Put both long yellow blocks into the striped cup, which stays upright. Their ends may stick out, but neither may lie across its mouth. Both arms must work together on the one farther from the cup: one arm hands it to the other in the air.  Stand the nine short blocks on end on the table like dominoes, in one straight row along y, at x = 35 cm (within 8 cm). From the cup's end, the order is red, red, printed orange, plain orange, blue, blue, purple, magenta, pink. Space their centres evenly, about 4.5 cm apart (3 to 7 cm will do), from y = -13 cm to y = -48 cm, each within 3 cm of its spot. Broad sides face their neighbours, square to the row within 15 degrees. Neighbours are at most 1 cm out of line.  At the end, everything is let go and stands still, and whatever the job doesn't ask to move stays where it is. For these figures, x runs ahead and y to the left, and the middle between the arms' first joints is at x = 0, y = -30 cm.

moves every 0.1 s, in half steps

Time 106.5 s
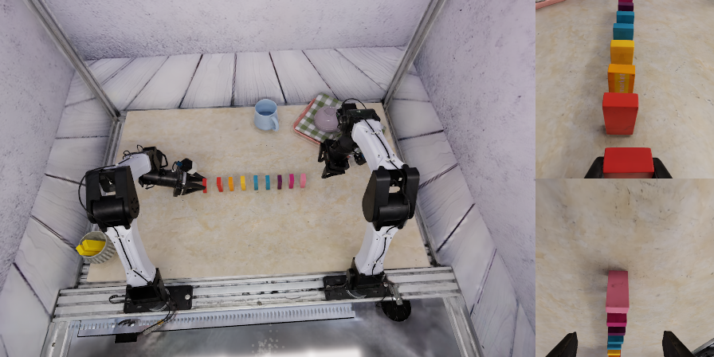C561 R545711375465594497511501401059 L445727369592539504506497400027

L507476512511502466490
L504476507507500476490
L501478506506498481490
L499480507506498485490
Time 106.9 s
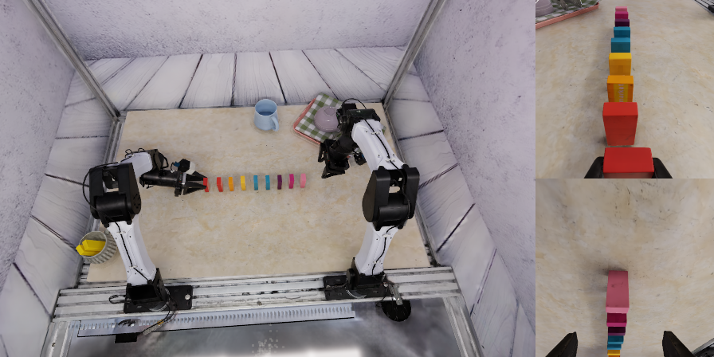C561 R545711375465594497511501401059 L446725369595532503504500400027

L499482507504496486490
L498486508502496487490
L498486508500496488490
L498490508500496491490
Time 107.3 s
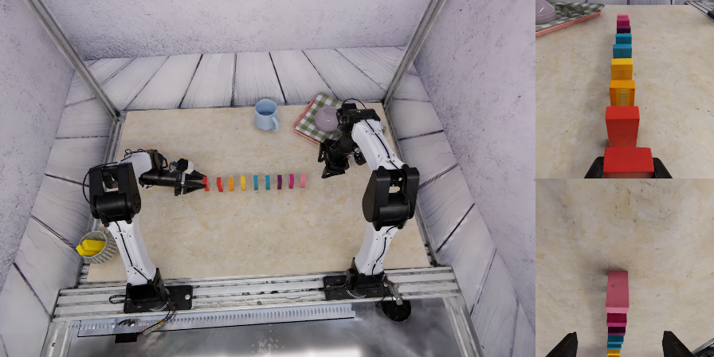C561 R545711375465594497511501401059 L446724370596529504504500400027

L500492504502498495490
L501494502
hold
hold
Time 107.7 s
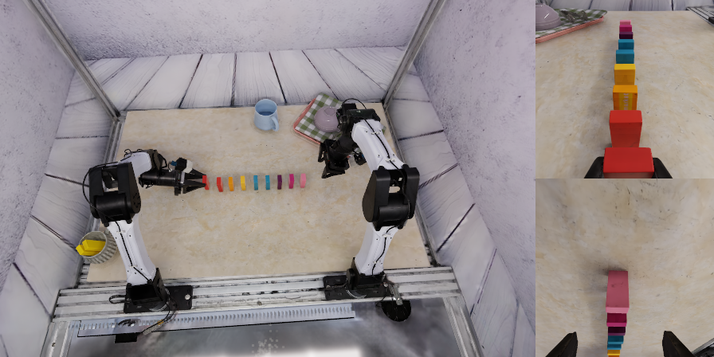C561 R545711375465594497511501401059 L446723370596526505505501400027

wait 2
L504512500
L509524500
L509532500
L510538497
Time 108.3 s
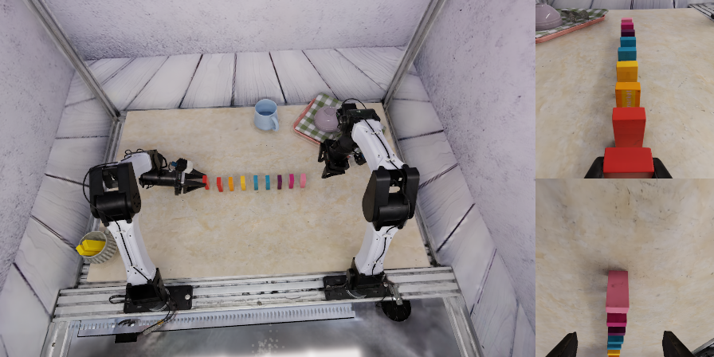C561 R545711375465594497511501401059 L446724371596527506506503400027

L507536496
L507530496
L507520496
L506514494
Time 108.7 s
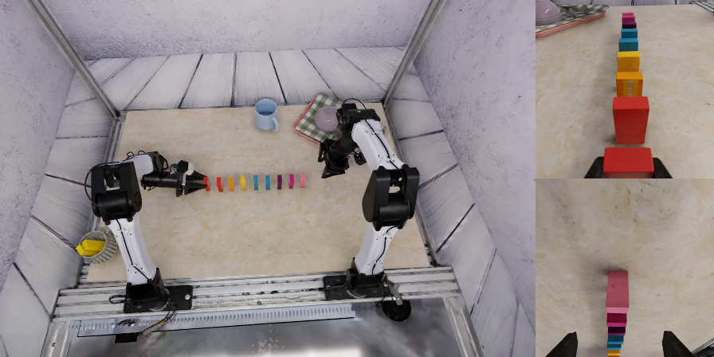C561 R545711375465594497511501401059 L446728371596527507506503400027

L508512493
L507512492
L507512492
L507512492
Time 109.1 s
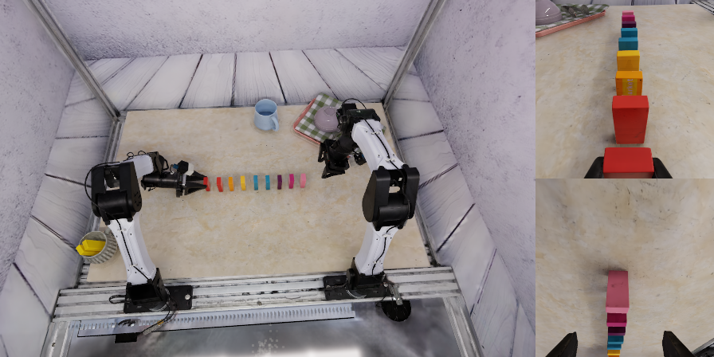C561 R545711375465594497511501401059 L446728371596527507506502400027

L506510494
L505506497
L505506497
L503506496
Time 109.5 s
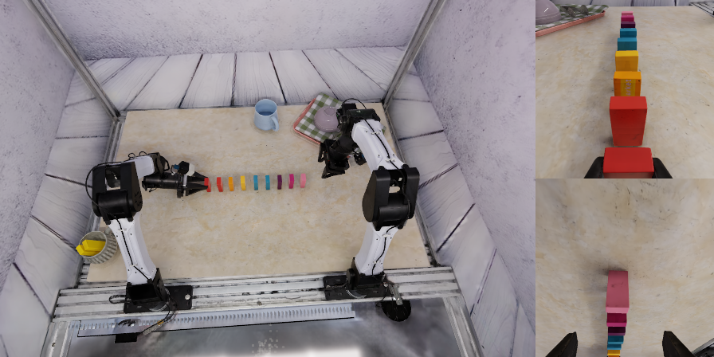C561 R545711375465594497511501401059 L447729371596526506506501400027

L501504497
L499504498
L499504498
L499504498
L499504498
L499504498
L499504498
L499504498
L499504498
L499504498
L499504498499500503540
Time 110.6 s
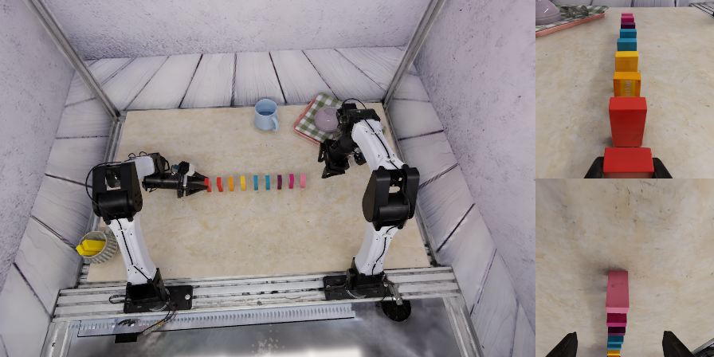C561 R545711375465594497511501401059 L447729370596526506506501400035

L499504498499500503540
L500500500500500500540
L500494504501498497524
L500492504501498497516
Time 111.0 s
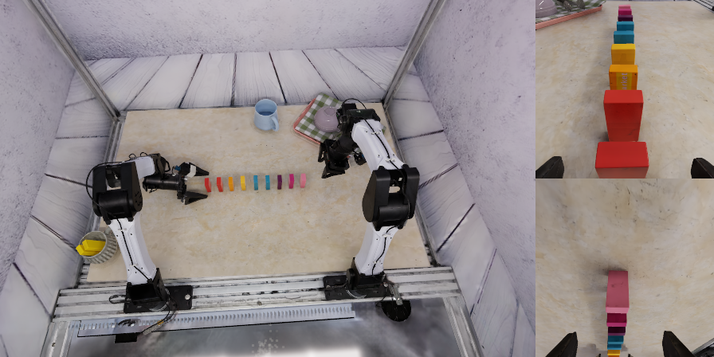C561 R545711375465594497511501401059 L447730370596528505505500400085

L500492504501498497505
L500492504
L501492502
L501492502
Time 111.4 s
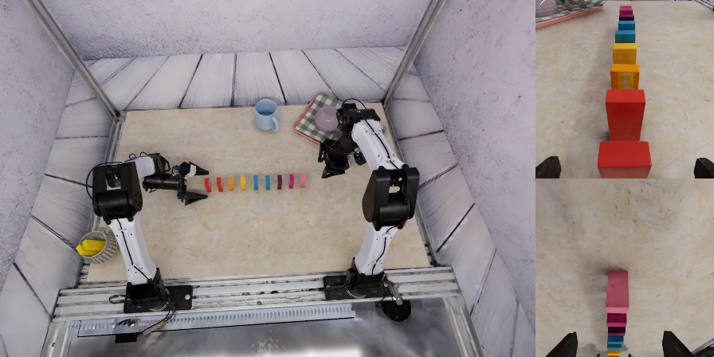C561 R545711375465594497511501401059 L447730370596528506506500400089

L482478501503494496500
L463464500503488496500
L446440498501488506500
L433414498501490515500
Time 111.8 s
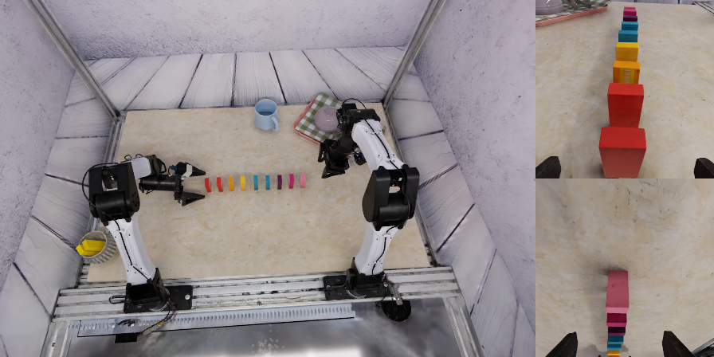C561 R545711375465594497511501401059 L443728369596528509510497401089

L433408498504496523500
L438418495505502529500
L452444487500504525500
L463466482496504523500
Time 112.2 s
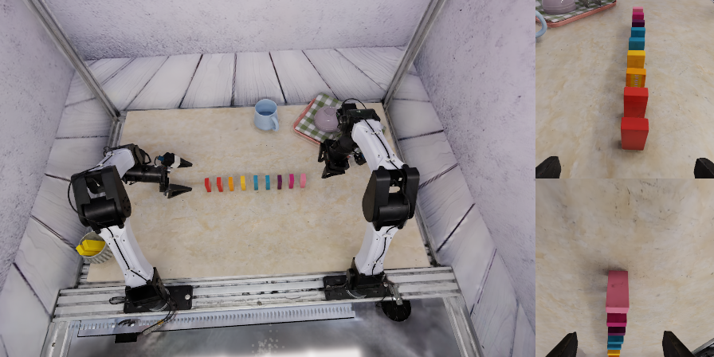C561 R545711375465594497511501401059 L434718371592537511512500401089

L475478484498504517500
L482480487500504513500
L485478494505502509500
L487476498507502508500
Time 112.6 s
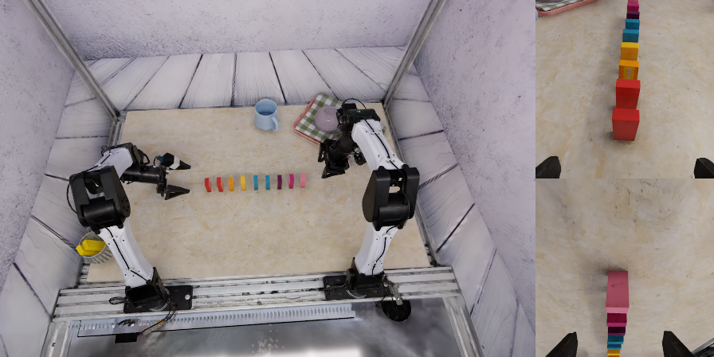C561 R545711375465594497511501401059 L433719369591540509511497401089

L487476500508502507500
L487476500508500507500
L488478500507500505500
L493484499
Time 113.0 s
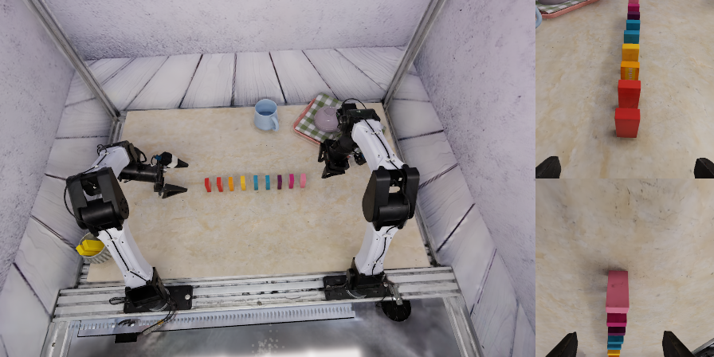C561 R545711375465594497511501401059 L432716369590542510511500401089

L497496499
hold
L502504499
L502504499
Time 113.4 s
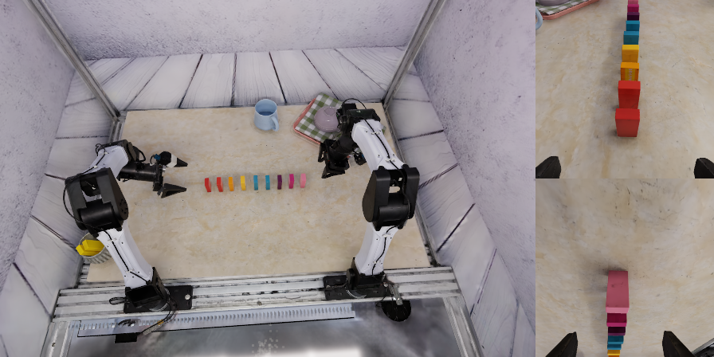C561 R545711375465594497511501401059 L431715369590543510510501401089

L502504499
L502504499
L502504499
L502504499
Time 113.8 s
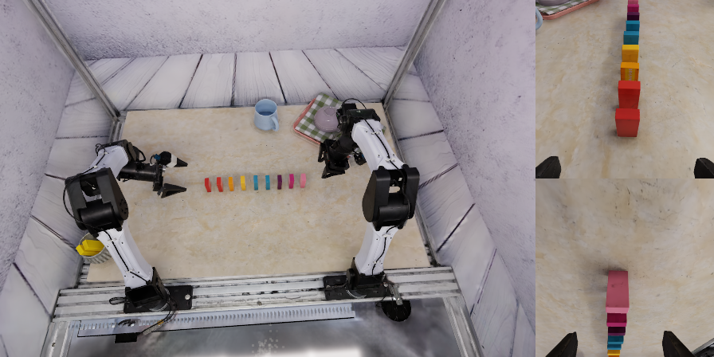C561 R545711375465594497511501401059 L431715369590543510510501401089

L502504499
L502504499
L502504499
L502504499
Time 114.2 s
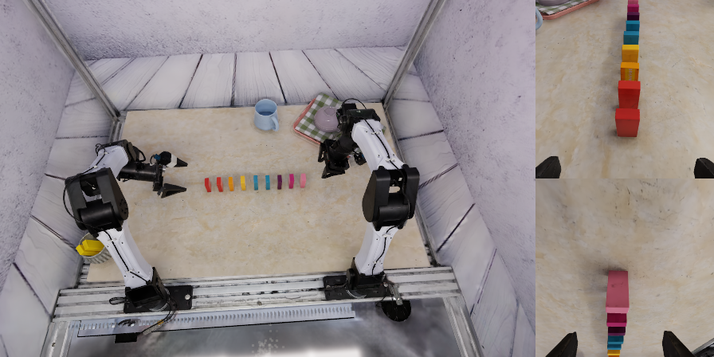C561 R545711375465594497511501401059 L431715369590543510510501401089

L500504500
hold
hold
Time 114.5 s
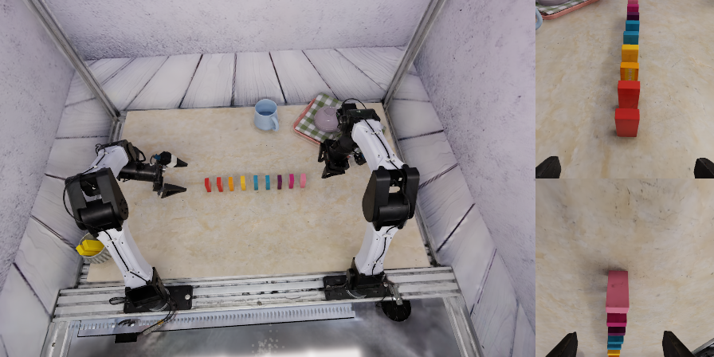C561 R545711375465594497511501401059 L431715369590543510510501401089

done
